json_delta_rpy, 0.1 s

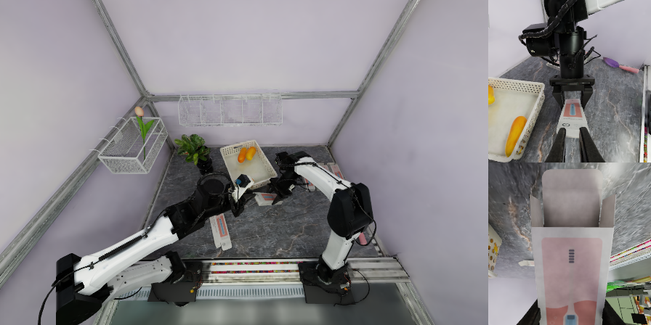R 275 -97 135, -29 47 -84, -87 -50 3, 48. L 221 1 280, 48 -80 -37, -86 -51 -2, 11. Camera -47 22 791, 64 1 -77, 1 -100 0

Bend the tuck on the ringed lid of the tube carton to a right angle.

{"right": {"grip": 0.41}, "left": {"position": {"x": 1.9, "y": -2.2, "z": -2.8}, "rotation": {"roll": 1.5, "pitch": 1.2, "yaw": 0.3}, "grip": 0.12}}
